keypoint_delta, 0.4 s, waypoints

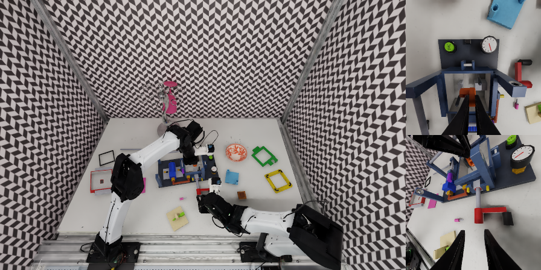R -10 821 309, -49 62 61, 84 52 16, 34. L -45 792 477, 24 97 5, 18 1 -98, 9. Camera 880, -1 77 63, 100 1 0

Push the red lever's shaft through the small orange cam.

R503507501508501507502496503 L499499499498499509501499491
